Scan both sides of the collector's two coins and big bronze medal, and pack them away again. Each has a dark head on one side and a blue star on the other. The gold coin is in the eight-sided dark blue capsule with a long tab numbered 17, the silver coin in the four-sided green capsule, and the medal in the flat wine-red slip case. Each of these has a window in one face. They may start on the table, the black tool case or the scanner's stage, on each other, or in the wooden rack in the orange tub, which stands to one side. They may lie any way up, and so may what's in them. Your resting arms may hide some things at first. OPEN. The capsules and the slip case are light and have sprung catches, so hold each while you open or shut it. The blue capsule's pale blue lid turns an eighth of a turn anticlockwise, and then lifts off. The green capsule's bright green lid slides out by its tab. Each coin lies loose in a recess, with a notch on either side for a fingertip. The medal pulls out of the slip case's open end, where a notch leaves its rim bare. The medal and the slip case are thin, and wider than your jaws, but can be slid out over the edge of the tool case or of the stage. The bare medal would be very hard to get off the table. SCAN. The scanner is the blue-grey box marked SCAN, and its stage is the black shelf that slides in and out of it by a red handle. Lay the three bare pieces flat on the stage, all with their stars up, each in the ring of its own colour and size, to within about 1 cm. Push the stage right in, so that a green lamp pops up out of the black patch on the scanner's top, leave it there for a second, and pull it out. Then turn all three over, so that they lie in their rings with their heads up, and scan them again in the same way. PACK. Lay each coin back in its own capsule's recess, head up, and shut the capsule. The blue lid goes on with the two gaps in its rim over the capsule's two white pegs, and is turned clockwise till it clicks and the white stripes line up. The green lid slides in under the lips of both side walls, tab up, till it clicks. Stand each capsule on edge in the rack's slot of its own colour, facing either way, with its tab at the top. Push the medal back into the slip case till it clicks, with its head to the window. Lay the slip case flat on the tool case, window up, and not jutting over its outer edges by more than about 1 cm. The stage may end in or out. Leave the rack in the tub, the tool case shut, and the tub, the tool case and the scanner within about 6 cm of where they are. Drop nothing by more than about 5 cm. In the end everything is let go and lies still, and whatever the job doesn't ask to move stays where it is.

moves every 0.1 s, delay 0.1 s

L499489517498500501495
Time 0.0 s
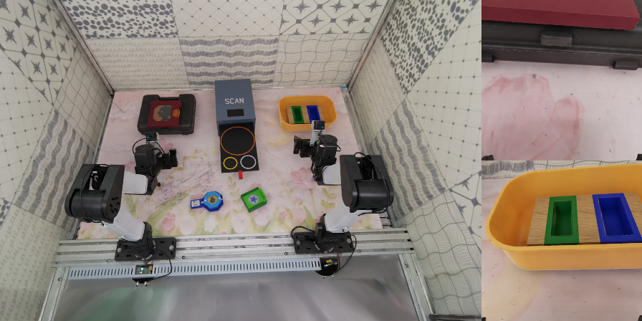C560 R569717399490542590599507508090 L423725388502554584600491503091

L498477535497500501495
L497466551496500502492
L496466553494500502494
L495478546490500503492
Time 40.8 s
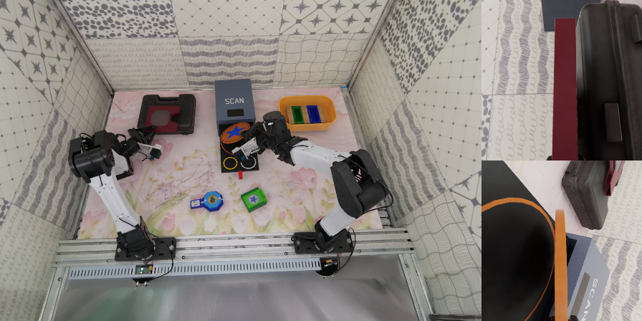C560 R503699391435552555460415534006 L415715409562506578498600494013

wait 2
R501502500 L500503500
R501505499 L500506500
R501508498 L500508500
R501511497 L500511500
R501510498 L500509500
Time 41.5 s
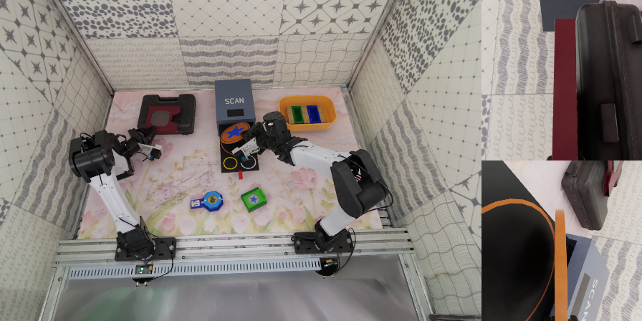C560 R503700390435552555460415534006 L415716409562506578497600495013

R501507499 L500507500
R500503499501500500519 L500506500499500500509
R501503499501500500519 L500507500
R506510499500501500515 L500508500499500500514
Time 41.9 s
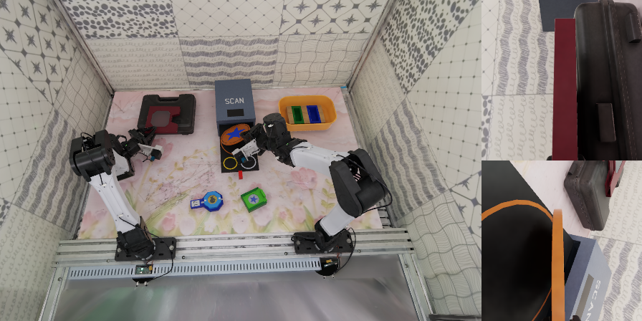C560 R502699391434550556461413532024 L415716409563505578497600496015

R511520497 L500508500498500499510
R512526495 L500507499499500499517
R510527495 L500504499499500500510
R510524495 L500504499499500499507
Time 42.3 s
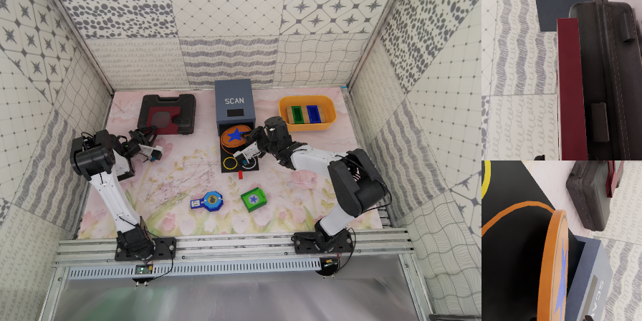C560 R504704389434550556461414532024 L415717409563505578496600496034

R510520494 L500504499
R513510491501500499500 L493504490
R516503489502500500500 L485504481
R519500485 L479503473497500499500
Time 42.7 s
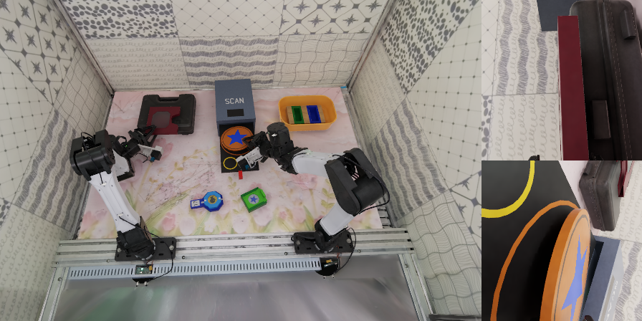C560 R507710387434551555461414533024 L412717408562505578496600497034

R519496484501500499500 L479502468
R513495489 L490497477
R509500493 L494491479
R507509493497500497500 L496488481500503500500
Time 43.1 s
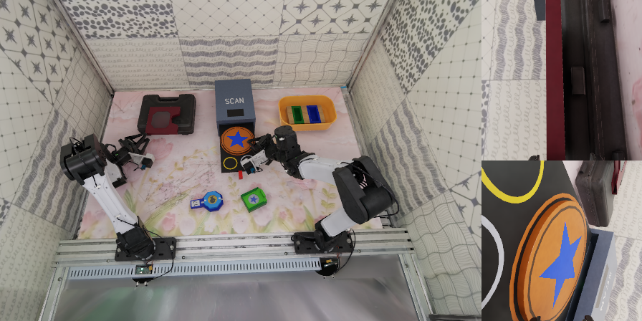C560 R510705385433547557463412529024 L405719400561506579497600495034

R507512494496500497500 L495489480
R507512494496501497500 L495492485
R506513494496501497500 L499491488
R505513494496501497500 L503490490498502499500
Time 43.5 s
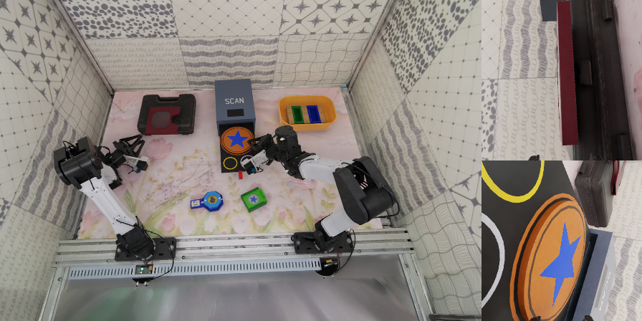C560 R511707384433548556463412530024 L402717397561506579497600496034

R503510496497501497500 L502488490
R502509497497501497500 L501487491
R502509497497501497500 L501490491
R502510498497501497500 L502491491498501498500
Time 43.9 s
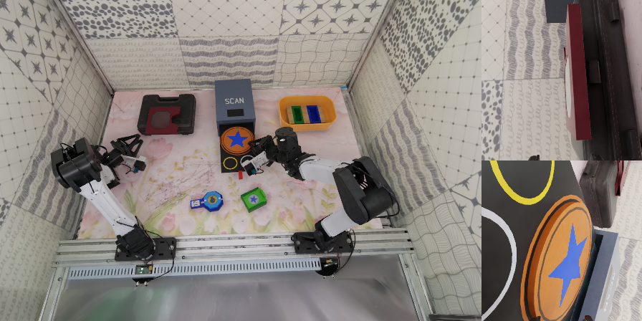C560 R511707384433548556462412530024 L402713395561505579496600496034

R502511498497501497500 L502491491498502498500
R502511498497502497500 L502493493498501498500
R503511498497502497500 L503494494498501498500
R503511499497502497500 L504496495
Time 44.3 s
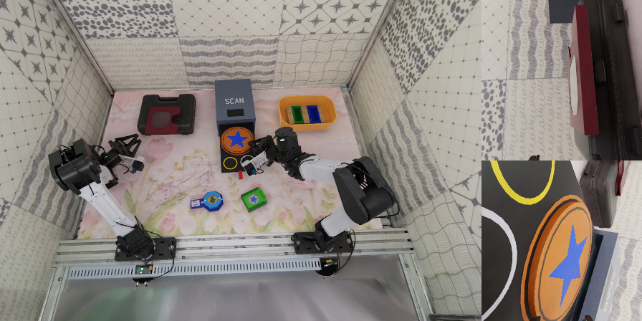C560 R511707384433548556462413530024 L401712394562505579496600497034

R503510499497502497500 L504497495498501499500
R503510499497502497500 L504497495
R502510498497501497500 L504497495
R501509498497501498500 L503497496
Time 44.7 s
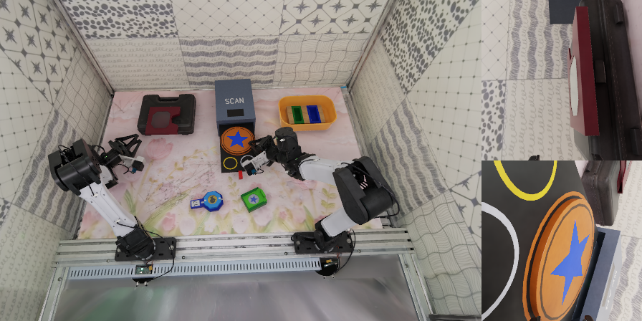C560 R512708384435550557462413532024 L401711394562506578496600496034

R500506498 L502499498
R500503498
hold
hold
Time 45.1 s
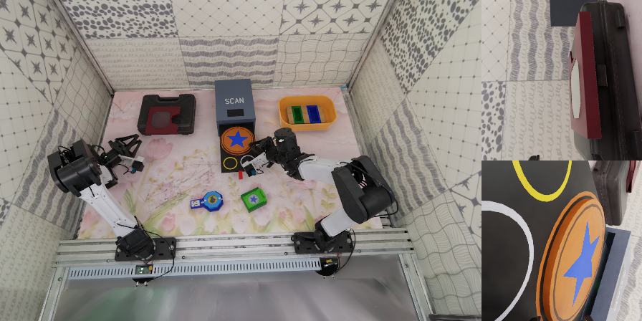C560 R512710383436552556460415533024 L402711393562506578497600495034

hold
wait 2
R507488493 L504497495495496496500
R515478486 L508495490490492493500
R515477486 L507496492490491493500
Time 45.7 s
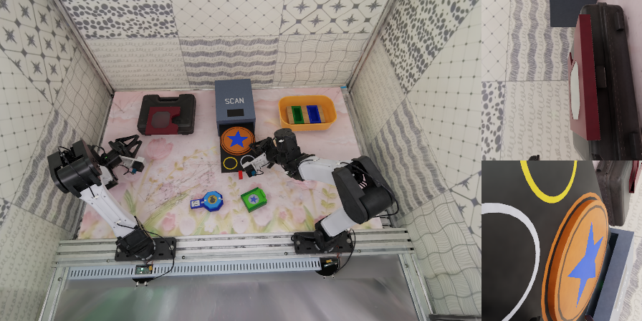C560 R513709381436553556460415534024 L403711391561507579500600492034

R514475485498498501500 L504495494488488492500
R514482484493498501500 L503499494484486490500
R512491481484497500500 L505500490481483487500
R508491483480496502500 L504498489480482486500
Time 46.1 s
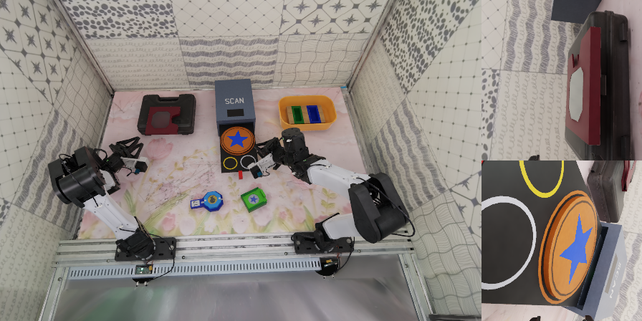C560 R518704377436555553460417539024 L406707387553511584508598482034

R504494483477496503500 L503501489479481485500
R505501480474496504500 L502503489477480485500
R504507477471496503500 L502504489477480484500
R504508476470497504500 L502506488476480484500
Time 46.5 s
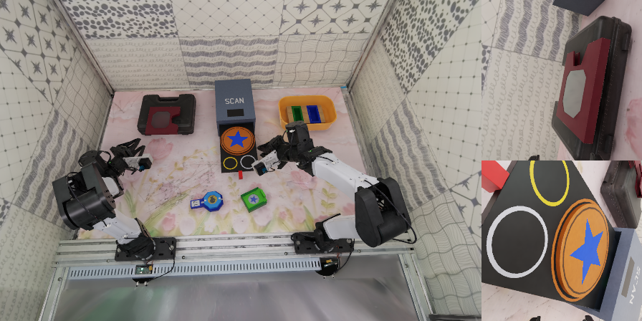C560 R520703374435565539460427555024 L409702382541519589522593470034

R504506476470497504507 L502509486475479483500
R504504476471497505507 L502511485474479483500
R504503476471497505507 L502512484474479483500
R504503475471497505500 L501513483474479483500
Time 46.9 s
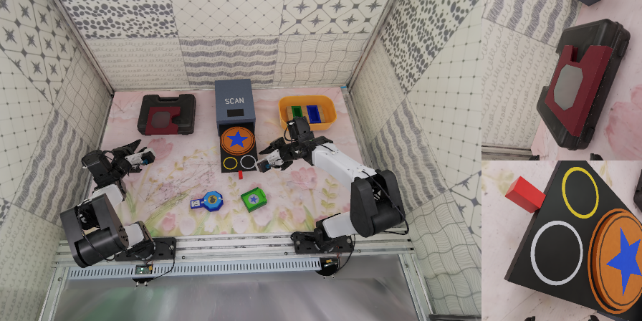C560 R522707368434573517460446574032 L413700377528531591542581459034

R503502474471496505505 L501513483474479483500
R503501475471496505500 L501509484474478484500
R503499475471496506506 L500503485476478485500
R504499474471496506500 L499500485477478486500
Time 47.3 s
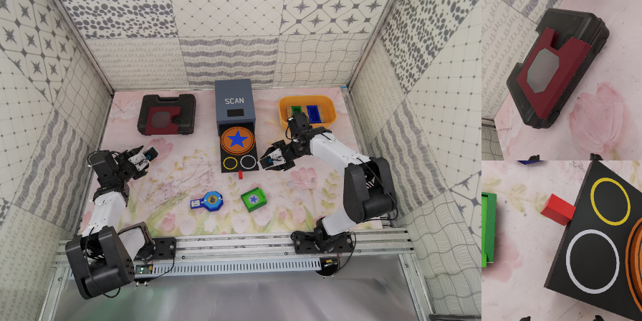C560 R524710364434575496459468585038 L416700372520546586560564452034

R504498473471497506505 L498500484477478486500
R504497473471497506500 L499500483477478486500
R504495474471497507500 L500499483477478487500
R504494475471497507500 L501497482478478487500
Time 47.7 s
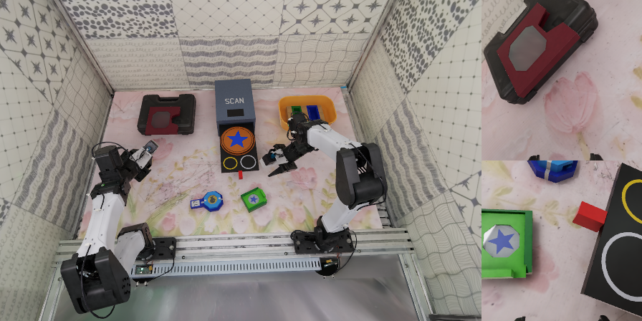C560 R526713359434571475457491590042 L419699367514561578575545452034

R503494475471498507500 L501496482479477488500
R502493475470498507500 L500495481479477488500
R498498475475499506500 L500495482481478489500
R495502477481500506500 L499495484483480490500
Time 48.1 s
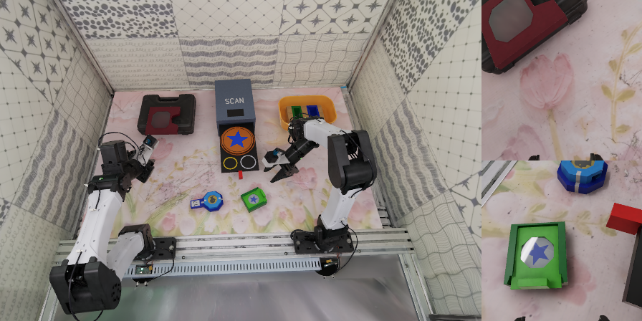C560 R527716354434562458455512589042 L422696362510573568587527459034

R494502479486500505500 L499497487485483492500
R496499484490501505500 L500496488485483492500
R496496490493501504500 L501495490486484493500
R496494494495501504500 L501494491488486493500
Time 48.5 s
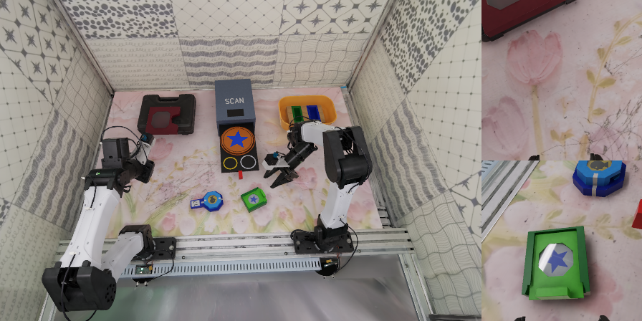C560 R527718350433559455455517588042 L423695358508580560593514467034

R496493495495501504500 L499495495492489496500
R496493495495501504500 L499496495493490496500
R497493495495501504500 L500494496493490497500
R498494495495500503500 L501492497493490496500
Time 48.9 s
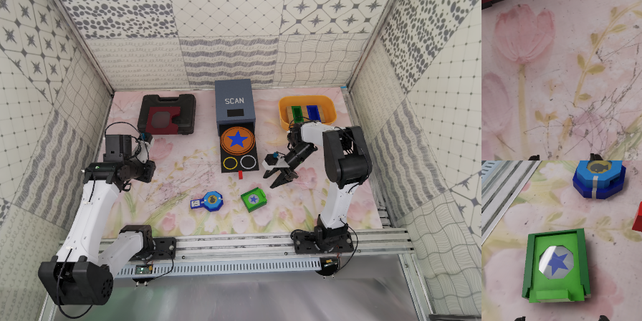C560 R526717350432557455455517588042 L424696354508585552597506475034

R499495495496500502500 L501491498493490496500
R499497497 L500493498494491497500
R500497499 L500495500496494499500
L499496502498496500500
